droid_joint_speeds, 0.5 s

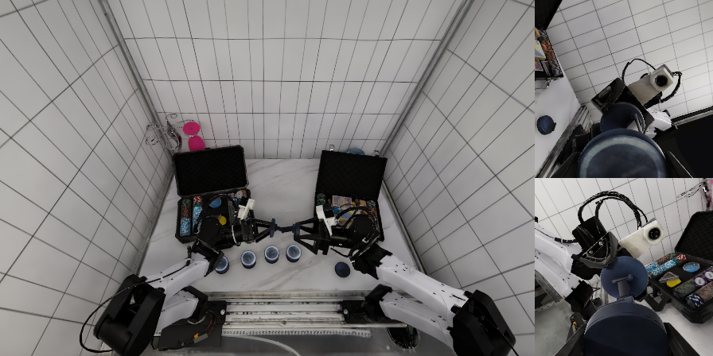R joints 33 57 23 34 -48 20, 183 -38 259, 16 99 -1, 92 -15 -35, 57. L joints -27 65 20 55 54 -80, 198 48 261, 14 -99 10, -31 5 95, 61. Camera -122 66 892, 64 -1 -77, -1 -100 0

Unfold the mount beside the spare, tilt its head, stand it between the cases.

[0.00, -0.06, 0.19, -0.48, -0.01, -0.17, 0.82, 0.04, -0.15, 0.11, -0.49, 0.04, 0.22, 0.78]
